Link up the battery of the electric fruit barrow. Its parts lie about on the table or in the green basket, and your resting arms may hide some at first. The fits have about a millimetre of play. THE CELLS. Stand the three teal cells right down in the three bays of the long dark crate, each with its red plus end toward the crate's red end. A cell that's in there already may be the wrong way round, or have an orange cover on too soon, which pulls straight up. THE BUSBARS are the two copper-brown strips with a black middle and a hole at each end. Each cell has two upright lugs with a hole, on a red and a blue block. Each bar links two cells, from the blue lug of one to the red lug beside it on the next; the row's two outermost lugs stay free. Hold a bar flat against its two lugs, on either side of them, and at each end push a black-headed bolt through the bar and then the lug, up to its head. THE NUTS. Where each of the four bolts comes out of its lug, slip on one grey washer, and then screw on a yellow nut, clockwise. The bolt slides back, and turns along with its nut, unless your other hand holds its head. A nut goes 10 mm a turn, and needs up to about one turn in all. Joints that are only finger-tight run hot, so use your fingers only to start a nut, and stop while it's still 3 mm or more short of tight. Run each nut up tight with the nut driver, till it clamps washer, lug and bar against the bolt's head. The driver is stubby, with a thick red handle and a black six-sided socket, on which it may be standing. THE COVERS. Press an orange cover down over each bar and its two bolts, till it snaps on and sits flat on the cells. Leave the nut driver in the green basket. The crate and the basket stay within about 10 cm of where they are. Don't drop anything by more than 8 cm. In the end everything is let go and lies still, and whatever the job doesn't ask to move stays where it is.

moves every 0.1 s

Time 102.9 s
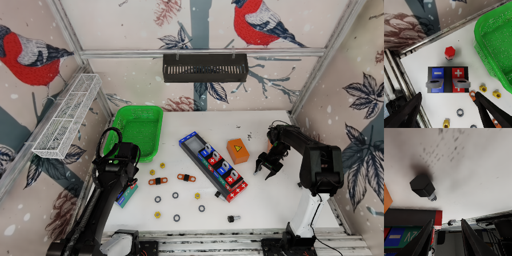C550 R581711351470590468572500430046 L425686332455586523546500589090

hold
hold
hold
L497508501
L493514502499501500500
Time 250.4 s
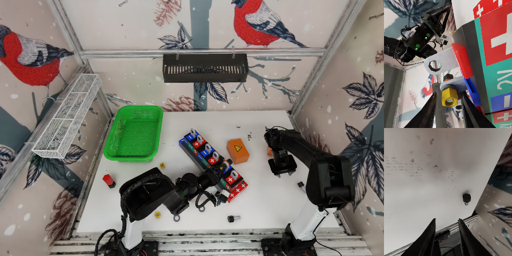C550 R607706349540590484592461507036 L535688351579500561476592532040

R547507495487492483500
R544505495488493484500
R545506494488494485500
R543506493488495485500
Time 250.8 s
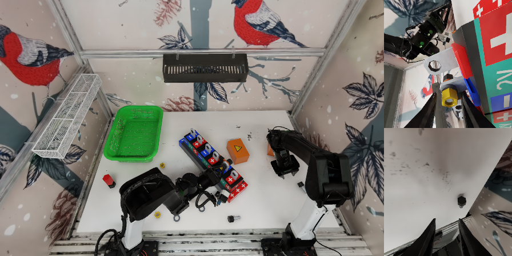C550 R612708349544588481590459516036 L535688351579500561476592532040

R541505493489495485500
R539504492489496485500
R538503492489496486500
R539503492489497486500
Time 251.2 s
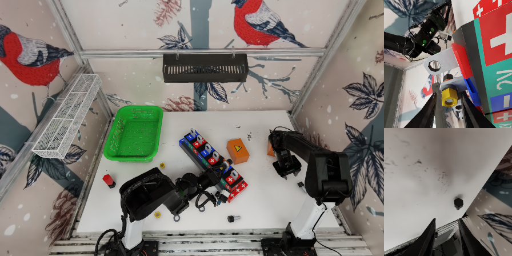C550 R615709349545587479589459521036 L535688351579500561476592532040

R537503492490497486500
R534501493491498486500
R531500493493498486500
R530499493493499486500
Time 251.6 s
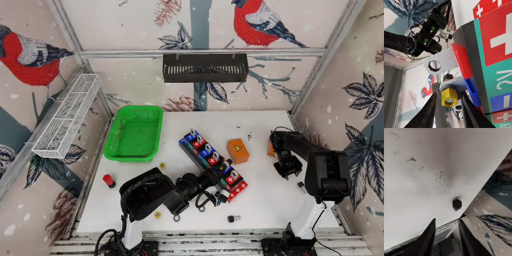C550 R617710349546586477588459524036 L535688351579500561476592532040

R530499493494499487500
R529499492493500487500
R526498493494499488500
R520496496496498489500
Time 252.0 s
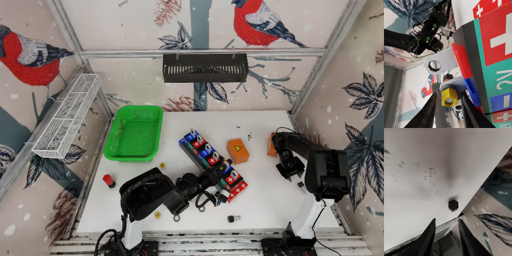C550 R621712347550583473586456525036 L535688351579500561476592532040

R515494498498498491500
R511494500499498492500
R508495500499499494500
R505497500499499496500
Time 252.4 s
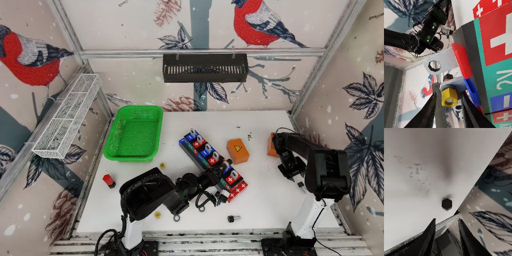C550 R624710347556579473583451527036 L535688351579500561476592532040

R502499500
hold
hold
L489500494499500500500
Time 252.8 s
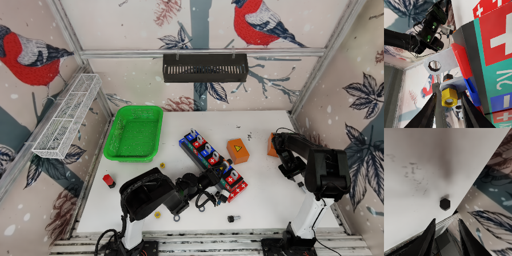C550 R624710347557578473582450528036 L535688351579500561476592532040

L481500488
L479500487
L482496493492501498500
L484494501486501497500
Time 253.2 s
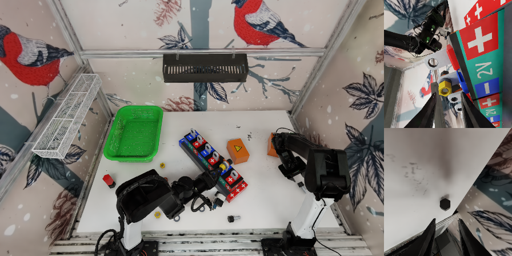C550 R624710347557578473582450528036 L530689348579503561475592529040

L486495507480500497500
L489501507476501499500
L495509503479502500500
L498511504479502501514
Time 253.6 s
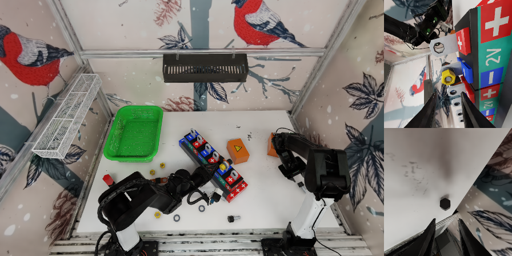C550 R624710347557577473582450528036 L527687351579510561477596513043

L498509504480501500514
L497504505481501499508
L497499506481500498500
L497500505481500498500
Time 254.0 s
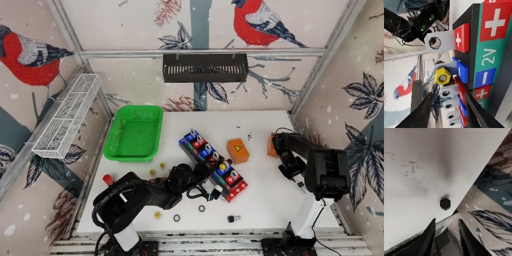C550 R624710347557578473582450528036 L526689354578520559477597498054

L497501505480500498500
L497501501485500498500
L497501499489500499500
L498499496493501499500
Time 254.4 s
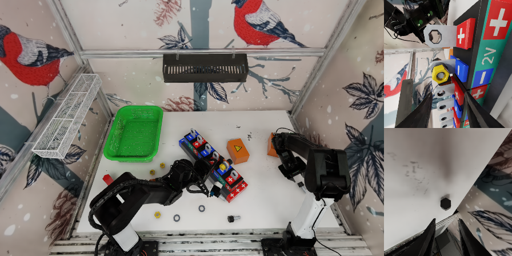C550 R624710347557578472582450528036 L526691355578526557477596486054

L499496497495501499500
L499493498497501498500
L499491499498501498500
L499491499
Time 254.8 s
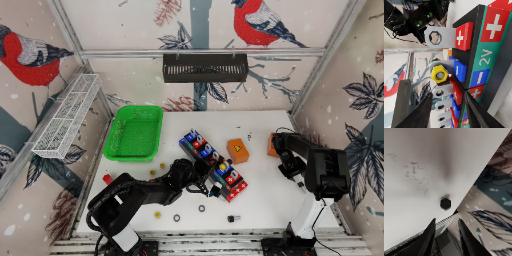C550 R624710347557578473582450528036 L525690355578528556478596483054

L500494500
hold
hold
L500502500
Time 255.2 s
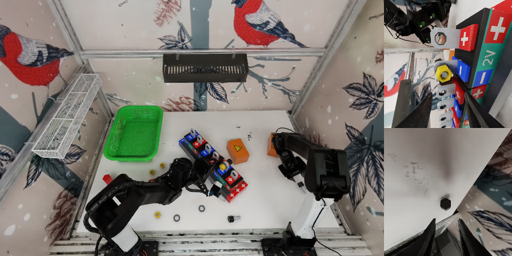C550 R624710347557578473582450528036 L525689354579527555479596483054

hold
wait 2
L507500505502498501500
L515500509503497501500
L520501514503496502500
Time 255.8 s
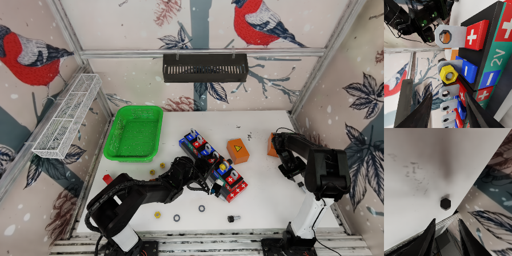C550 R624710347557578473582450528036 L528687356578526556480597484054

L519506513502496503500
L513508510501497503500
L509509508501497503500
L509510507500498503500
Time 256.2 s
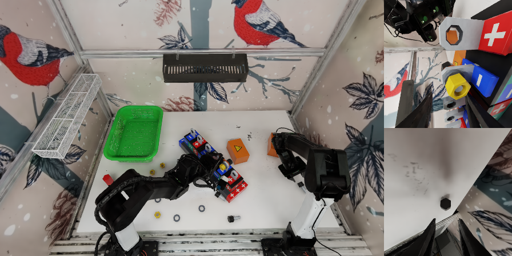C550 R624710347557578473582450528036 L532686360577525558480597485054

L509510506500498503500
L507510504499499503500
L507510503
L507511503499499503500
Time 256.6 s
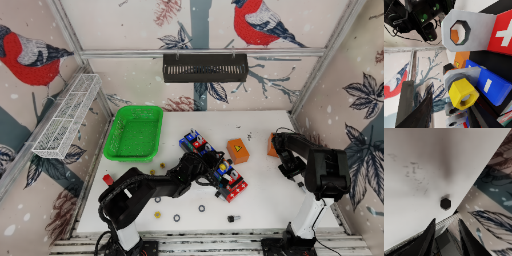C550 R624710347557578473582450527036 L534686362577525559480597486054

L509511504
L509512504
L507511503
L505510501
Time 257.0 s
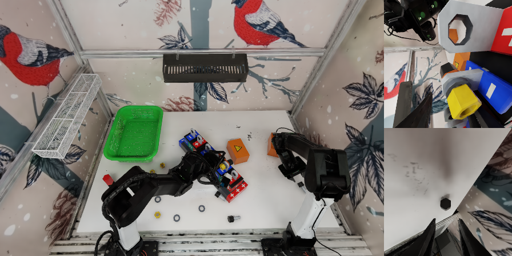C550 R624710347557578473582450527036 L535687363576526559479597485054

L505508501
L505507500
L505507500
L505507500
L505507500
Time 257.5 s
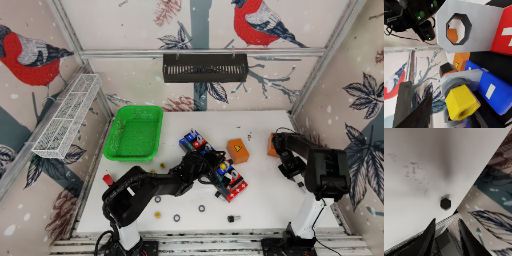C550 R624710347557578473582450527036 L535687363576526559479596485054

L504507500
L504507500
L502506500503500497500
L501505500505500494500
L499504500508500490493
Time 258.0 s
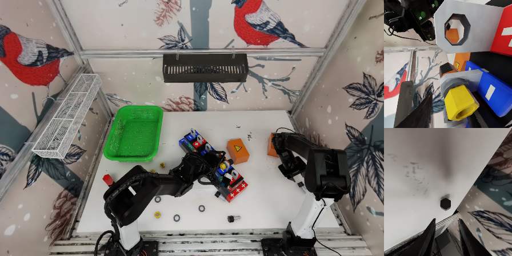C550 R624710347557578473582450527036 L535688363577523560481597487053

L498503500509500488493
L498501500510500487491
L498498498510500488495
L499498498510500490493
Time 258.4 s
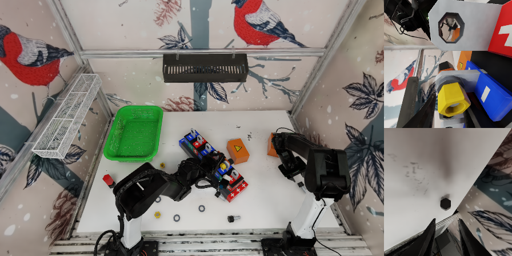C550 R624710347557578473582450527036 L535688363578510561493600493042

L498498499509500492500
L499499499507500495494
L499498499505500497500
L499499499504500498500
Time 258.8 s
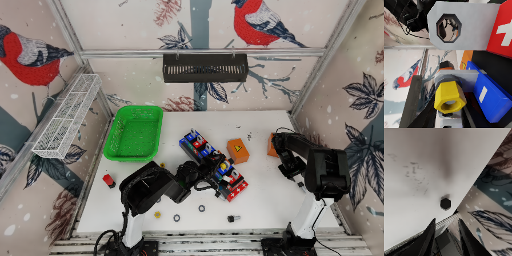C550 R624710347557578473582450527036 L534688363579504562497600497035

L499498499504500499500
L499498499504500499500
L499498499503500499500
L499498499503500499495
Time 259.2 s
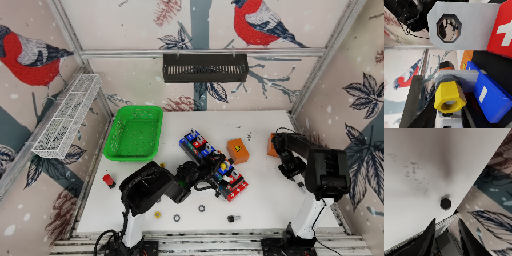C550 R624710347557578473582450527036 L534688363579504562498600497034

L499498499503500499495
L499498499504500499500
L499497499504500499500
L499497499503500499500
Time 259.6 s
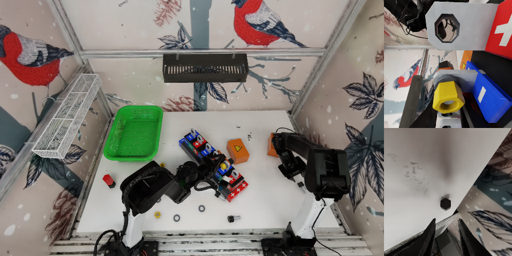C550 R624710347557578473582450527036 L534689363579503562498600497032

L499497499503500499500
L498497498503500499500
L497497498503500499500
L496497497503500499500
L495497496503500499500
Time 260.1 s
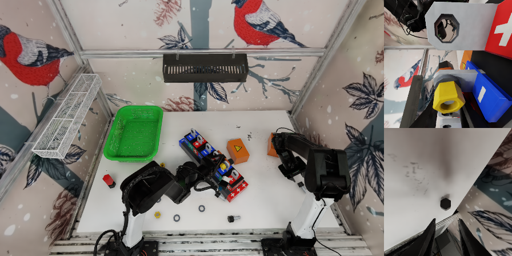C550 R624710347557578473582450527036 L534689362579503562498600498032

L496497496
L496497496
L497498496502500499468
L497498496502500499469
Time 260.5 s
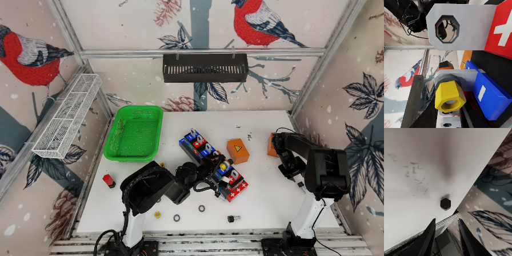C550 R624710347557578473582450527036 L534688362579502562498600499032

L497498496501500500470
L497498497501500500470
L498499497501500500470
L498499498
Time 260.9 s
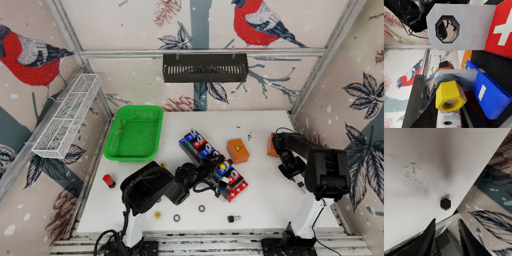C550 R624710347557578473582450527036 L533688362578501562499600500031

L499499498
hold
hold
hold
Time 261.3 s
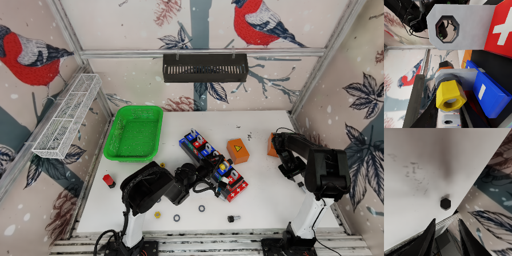C550 R624710347557578473582450527036 L533688362578501562499600501031

hold
hold
hold
hold
